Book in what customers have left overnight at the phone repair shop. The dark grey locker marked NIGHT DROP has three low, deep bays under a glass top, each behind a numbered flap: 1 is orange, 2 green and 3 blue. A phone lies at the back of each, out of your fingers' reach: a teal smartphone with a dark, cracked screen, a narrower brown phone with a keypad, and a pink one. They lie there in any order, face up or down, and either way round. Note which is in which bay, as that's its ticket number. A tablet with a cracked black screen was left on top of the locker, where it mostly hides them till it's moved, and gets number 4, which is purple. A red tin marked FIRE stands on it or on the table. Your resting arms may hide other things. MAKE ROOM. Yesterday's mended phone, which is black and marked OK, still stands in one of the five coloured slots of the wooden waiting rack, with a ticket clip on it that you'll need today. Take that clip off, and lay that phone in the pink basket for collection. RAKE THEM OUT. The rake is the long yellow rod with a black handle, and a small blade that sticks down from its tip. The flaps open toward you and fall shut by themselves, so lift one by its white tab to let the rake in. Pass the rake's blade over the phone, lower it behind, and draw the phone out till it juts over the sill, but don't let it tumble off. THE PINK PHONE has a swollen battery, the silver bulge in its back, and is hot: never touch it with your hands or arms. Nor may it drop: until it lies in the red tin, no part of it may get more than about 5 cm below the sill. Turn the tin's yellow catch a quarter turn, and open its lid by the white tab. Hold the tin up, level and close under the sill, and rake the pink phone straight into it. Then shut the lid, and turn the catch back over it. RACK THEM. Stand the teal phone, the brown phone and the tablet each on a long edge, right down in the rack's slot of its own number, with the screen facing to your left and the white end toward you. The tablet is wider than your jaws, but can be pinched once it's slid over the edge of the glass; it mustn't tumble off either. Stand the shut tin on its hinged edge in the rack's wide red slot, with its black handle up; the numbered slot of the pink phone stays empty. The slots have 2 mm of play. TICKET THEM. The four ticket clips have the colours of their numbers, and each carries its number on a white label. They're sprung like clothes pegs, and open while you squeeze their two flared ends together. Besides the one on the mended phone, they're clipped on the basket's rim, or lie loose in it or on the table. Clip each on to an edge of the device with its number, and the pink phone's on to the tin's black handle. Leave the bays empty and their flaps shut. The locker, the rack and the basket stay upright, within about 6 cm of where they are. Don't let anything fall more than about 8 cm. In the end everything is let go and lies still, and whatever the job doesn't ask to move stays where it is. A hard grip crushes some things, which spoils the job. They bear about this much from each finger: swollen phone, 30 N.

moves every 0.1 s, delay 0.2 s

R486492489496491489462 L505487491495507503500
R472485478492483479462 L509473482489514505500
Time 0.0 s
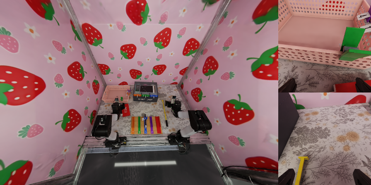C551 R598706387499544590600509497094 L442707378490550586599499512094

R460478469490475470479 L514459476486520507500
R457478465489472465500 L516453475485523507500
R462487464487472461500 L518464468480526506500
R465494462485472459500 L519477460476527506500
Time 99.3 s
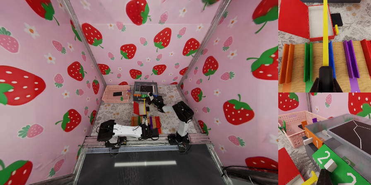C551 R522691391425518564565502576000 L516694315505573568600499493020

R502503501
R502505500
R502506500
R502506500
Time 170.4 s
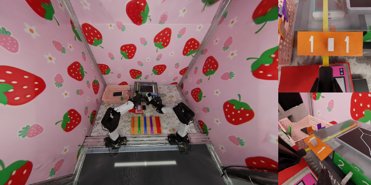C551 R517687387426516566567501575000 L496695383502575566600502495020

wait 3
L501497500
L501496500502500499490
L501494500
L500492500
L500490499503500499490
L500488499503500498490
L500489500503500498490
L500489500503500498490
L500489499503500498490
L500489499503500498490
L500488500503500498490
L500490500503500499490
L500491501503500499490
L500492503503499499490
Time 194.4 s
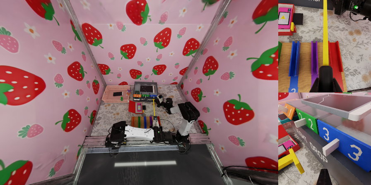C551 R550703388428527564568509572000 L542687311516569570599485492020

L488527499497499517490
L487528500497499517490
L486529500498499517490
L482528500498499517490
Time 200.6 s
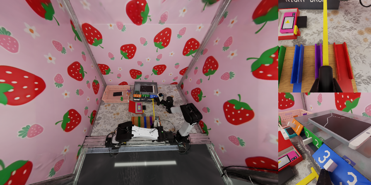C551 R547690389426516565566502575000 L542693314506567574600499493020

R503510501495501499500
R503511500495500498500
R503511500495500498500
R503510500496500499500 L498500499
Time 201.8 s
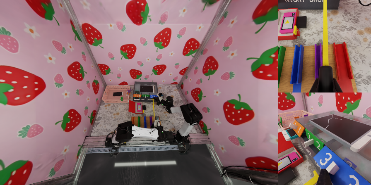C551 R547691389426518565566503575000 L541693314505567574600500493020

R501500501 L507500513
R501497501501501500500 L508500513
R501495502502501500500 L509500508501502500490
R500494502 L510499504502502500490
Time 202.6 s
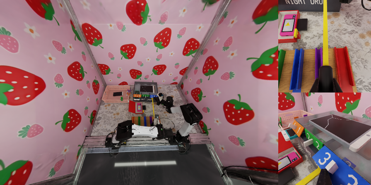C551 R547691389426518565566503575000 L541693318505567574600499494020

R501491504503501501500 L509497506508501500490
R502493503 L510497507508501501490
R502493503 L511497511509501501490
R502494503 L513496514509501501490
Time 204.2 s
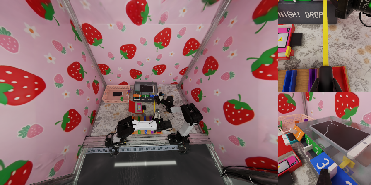C551 R547687390425514565566501575000 L545693335507562578600499493020

R500504500 L510496532508500499490
R500504500 L511496533508500499490
R500504500 L513495539508500498490
R500504500 L514494543507500497490
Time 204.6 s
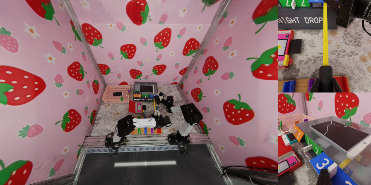C551 R547687390426514565566501575000 L545693342506561579600500492020

R514503495 L514493544506500497490
R528502489 L515492541505501497490
R539502485 L517491536505502497490
R543500482 L518491534504502497490
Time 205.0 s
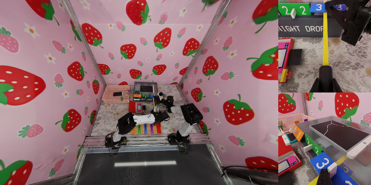C551 R549688390426514566566502575000 L545693353504559580600501494020

R533499475501494499500 L518490535504502496490
R523497470502490499500 L517492535504502496490
R507495474503488500500 L515493536504502496490
R493496479503487500500 L516493536504502496490
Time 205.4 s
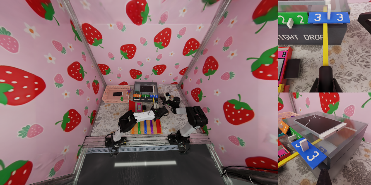C551 R569688389434517573575503566000 L545692362504559580600501494020

R484498483503487500500 L517493534503502496490
R483499484502488500500 L516493526503502496490
R484498486503490500500 L514494522503502497490
R485498487503490500500 L513495519503502498490
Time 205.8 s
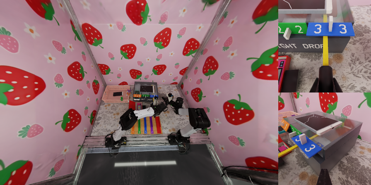C551 R571688387433517572573503568000 L546692370504560580600501495020

R486497488503491501500 L512495520503502498490
R489495491503493501500 L511495520502502498490
R492495495503495501500 L510495519502502498490
R496495498502498500500 L510496519502502498490
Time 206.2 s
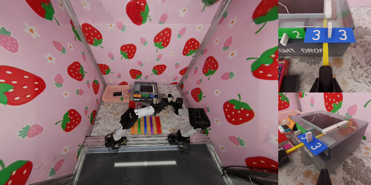C551 R569688384428516567569503573000 L546692373504560580600502494020

R499496500 L509496518502501498490
R500498501 L510496516503501497490
L510497513503501497490
L510497511503501497490
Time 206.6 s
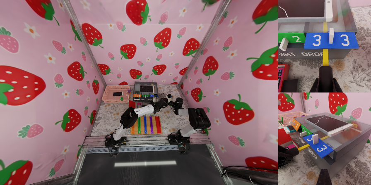C551 R568687383426515566567501575000 L546691376504561579600502494020

R501501501 L511497510503502497490
R501501501 L511497510503502497490
L511497510503501497490
R501501501 L511497509503501497490
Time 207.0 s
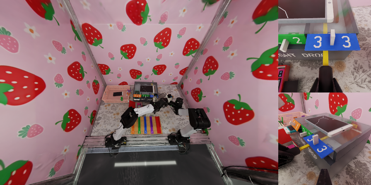C551 R568687383426515566567501575000 L545691377503561579600503493020

R501501501 L509496506503501497490
L505496503502501497490
L503496501
L502496501
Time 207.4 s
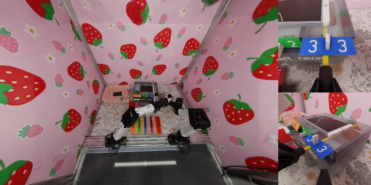C551 R568687383426515566567501574000 L548692379505560580600502492020

L501496501
L501497501
L501497500
L501497500
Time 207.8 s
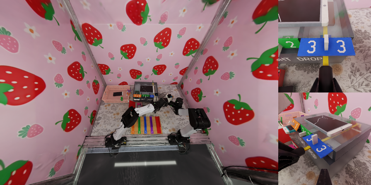C551 R568687384427515566567501574000 L548692379506560580600501492020

L501497500
L500497500
L500497500
L500497500
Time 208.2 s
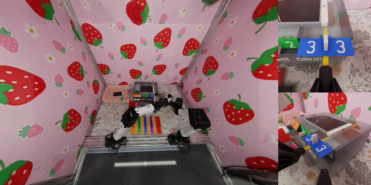C551 R568687384427515566567502574000 L548692379506560580600500492020

L499497500
L499499500500499501490
L500501500
L500504500
L499506501
L499508501499499502490
L499510501
L499512501499499503490
L499514501499499503490
L499514501498499504490
L498514500498499504490
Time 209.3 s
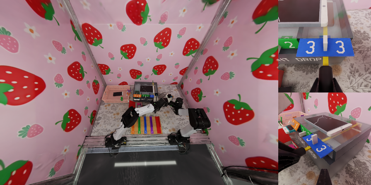C551 R568687384427515566567502574000 L548692379507559580600500492020

L498513500498499504490
L497513499498499504490
L497512499498499504490
L497512499498499504490
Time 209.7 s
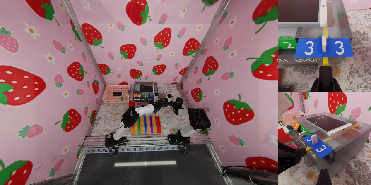C551 R568687384427515566567502574000 L549692380507559580600499492020

L497512499498499504490
L497510498497500504490
L497508498497500503490
L497505497497500502490
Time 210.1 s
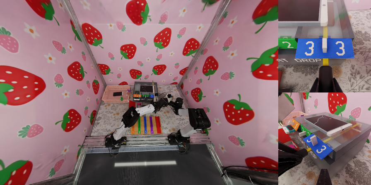C551 R568687384427515566567502574000 L549694380505559581600501493020

L498504497
L499503498
L500502498
L501502499
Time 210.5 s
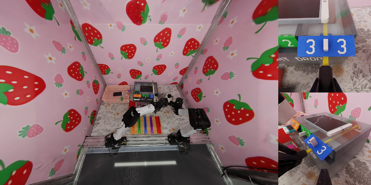C551 R568687384427515566567502574000 L548695380503560580600503493020

L501501499
hold
L501501500
L501501499
L501501500
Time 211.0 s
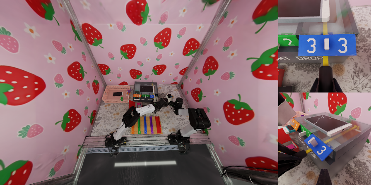C551 R568687384427515566567502574000 L548695379503560580600503493020

hold
hold
hold
hold
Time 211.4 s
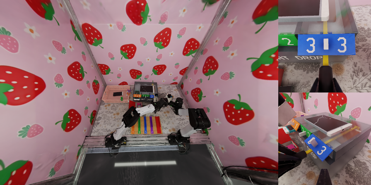C551 R568687384427515566567502574000 L548695379504561579600503493020

L499504497499501501490
L497507495497501502490
L499509493495500501490
L500511492494500500490
L499510492493500500490
L497510492492500502490
L496510492492501503490
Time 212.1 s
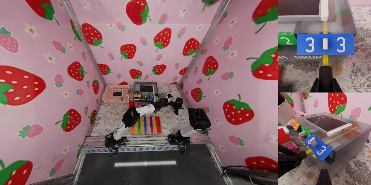C551 R568687384427515566567502574000 L549695379505562579600500494020

L496510491491501503490
L496510491491501503490
L496509490490501503490
L496509491490501504490
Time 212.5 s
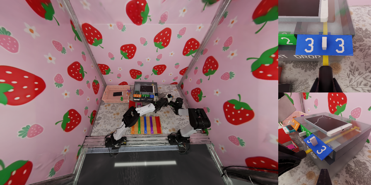C551 R568687384427515566567502574000 L549693379505563577600499494020

L496509491489502504490
L496510492489502504490
L496509493489502504490
L493511491490502505490
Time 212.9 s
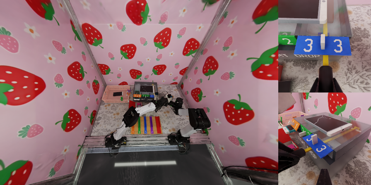C551 R568687384427515566567502574000 L550690378505566575600498495020

L491511488492502506490
L491510486492502505490
L490510484493502506490
L489509477492502506490
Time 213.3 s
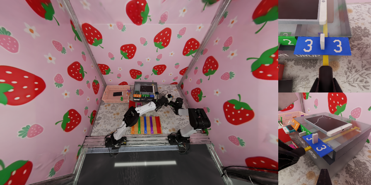C551 R568687384427515566567502574000 L550690378504568574600499494020

L487508471492501506490
L486508465492501506490
L485506460491502505490
L485504459491502505490
L486502460492502504490
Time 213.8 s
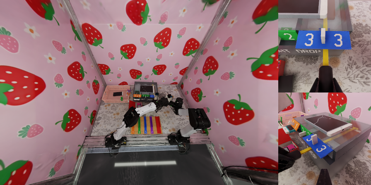C551 R568687384427515566567502574000 L549691373503569572600501495020

L486501462492501504490
L486502462493501504490
L486501463493501504490
L485500462493501504490
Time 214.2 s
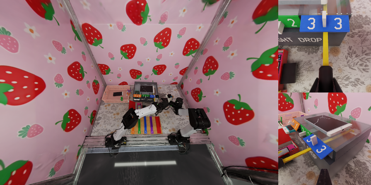C551 R568687384427515566567502574000 L548691365503571570600502494020

L484499463493501504490
L484499463493501503490
L485499466494501503490
L486499468494501503490
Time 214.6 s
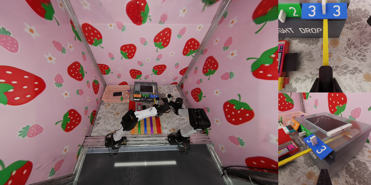C551 R568687384427515566567501574000 L548691357503573568600502494020

L488500470494501503490
L488500472494501503490
L487500477495501503490
L487500478495501504490
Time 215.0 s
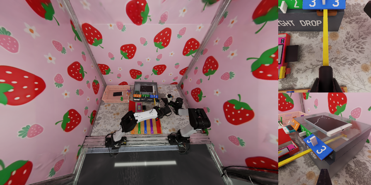C551 R568687384427515566567501574000 L548691351503574567600501494020

L487500479495501504490
L488500478494501504490
L487500480494501504490
L490500481496501503490
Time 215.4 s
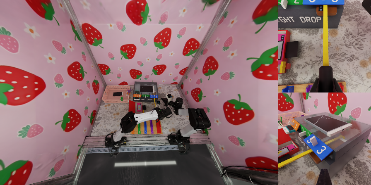C551 R568687384427515566567501574000 L548691348503574567600501494020

L492501482497501502490
L492501483498501502490
L491501486498502502490
L490500489497502502490
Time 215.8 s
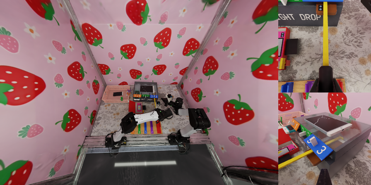C551 R568687384427515566567501574000 L549691346503574567600500495020

L489499490497501503490
L489498490496501503490
L489498490496501503490
L491498491497501502490
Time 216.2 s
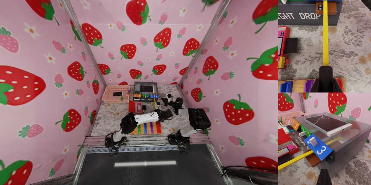C551 R568687384427515566567501574000 L549692345503573568600501495020

L492499493497501502490
L495502496
L498503498
L499504499
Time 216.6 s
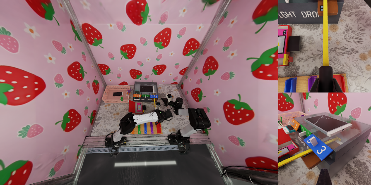C551 R568687384427515566567501574000 L547690343503575566600501493020

L499504499
L499504499
L499503499
L498503500
L499503500
L499503500
L499503500
L499503500
L499502500
L499503500
L499503500
L499502500
L499502500
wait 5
L503498503502500499490
L505495506504501498490
L507494508505501498490
L508493508506501498490
L505493508506501497490
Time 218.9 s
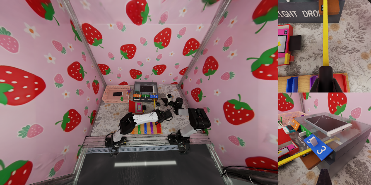C551 R568687384427515566567501574000 L546691343503575566600502494020

L503495508507502496490
L502495508507502496490
L504491507507502495490
L506485506508501494490
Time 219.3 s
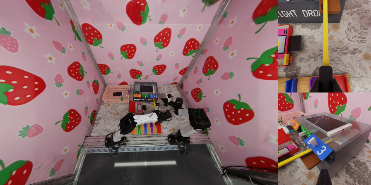C551 R568687384427515566567501574000 L545695343502574568600504493020

L505485505507501494490
L504486505507500495490
L504484505506500495490
L505483505506501495490
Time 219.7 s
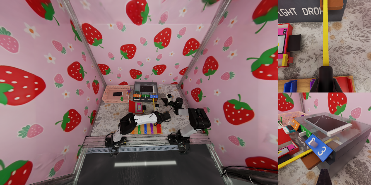C551 R568687384427515566567501574000 L545697344502572569600504493020

L505482505505501495490
L505481505505501495490
L505480505505501495490
L505480505505501495490
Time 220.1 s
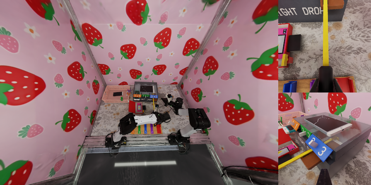C551 R568687384427515566567501574000 L544697344502572570600504493020

L505481505505500495490
L506482505505500496490
L506485505504500496490
L505488505504500497490
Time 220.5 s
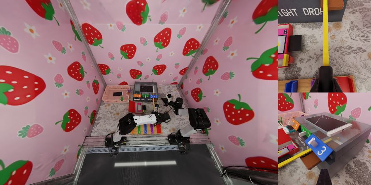C551 R568687384427515566567501574000 L544696343503572570600503492020

L505489505504499497490
L504491505503499497490
L503493504503499498490
L502495502
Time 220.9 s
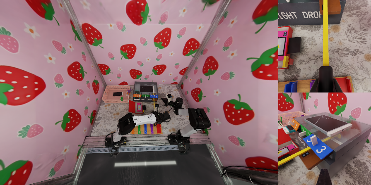C551 R568687384427515566567501574000 L545694344504570571600502492020

L502495502
L502495503
L502495503
L502495502
L502495502
L502496502
L502496502
L501497502
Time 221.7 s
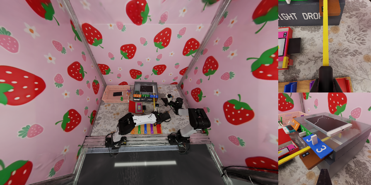C551 R568687384427515566567501574000 L545694344505570571600501492020

L501498502
L500498502
L500498501
hold
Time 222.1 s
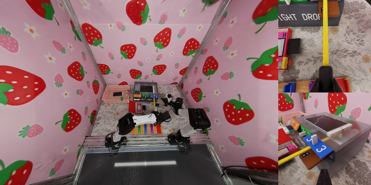C551 R568687384427515566567501574000 L546693344505570572600501492020

hold
hold
hold
R508496492495504497500 L503498502500500498490
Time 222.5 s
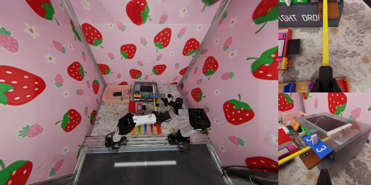C551 R568687384427515566567501574000 L546693344505569572600501492020

R515491483490509493500 L507497503501500496490
R522489476485512489500 L505497498501500496490
R527497473480514487500 L503498492501500497490
R529512473473514486500 L500500487
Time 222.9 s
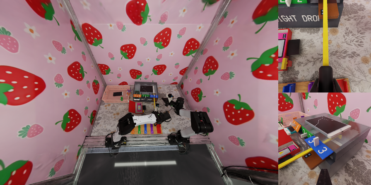C551 R569679379430518569570499571000 L546692345506568573600500492020

R532520473469515485500 L497502482501500498490
R532522471468514484500 L494504476
R531520468469513484500 L490507471500500501490
R531518466469511483500 L488509468500500502490
